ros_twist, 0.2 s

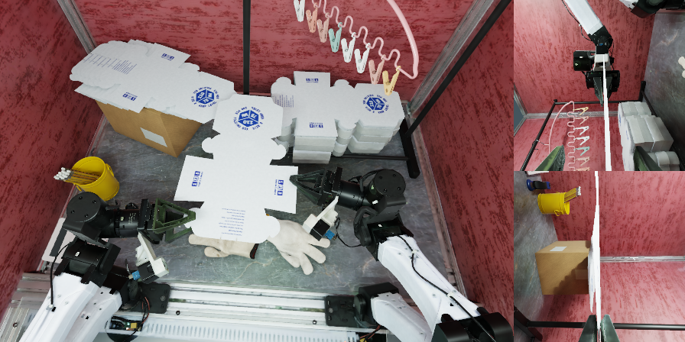R 234 -96 270, 25 97 0, 0 0 100, 2. L 122 117 276, 11 -99 1, 3 0 -100, 53. Camera -88 -23 853, 50 2 -86, 6 -100 1

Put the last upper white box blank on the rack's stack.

right_twist: {linear: {x: -0.002, y: 0.002, z: -0.002}, angular: {x: 0.02, y: 0.02, z: 0.00}}
right_gripper: {position: 0.000}
left_twist: {linear: {x: 0.000, y: 0.000, z: 0.000}, angular: {x: 0.00, y: 0.00, z: 0.00}}
left_gripper: {position: 0.054}
